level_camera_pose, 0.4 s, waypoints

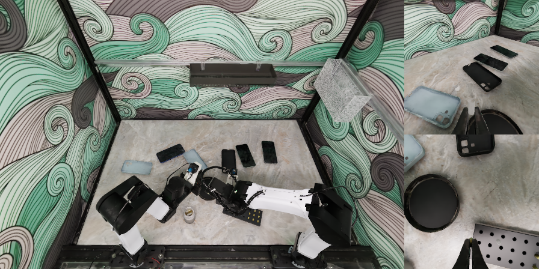R 110 829 355, 1 88 48, 98 8 -16, 4. L 1 793 445, 60 21 77, 79 0 -62, 10. Camera 908, 0 77 64, 100 0 0
R527707339501588548598508484004 L500698361560521577579500438010

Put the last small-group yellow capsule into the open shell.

R523697340477587544597514521002 L500698361560521577579500438006
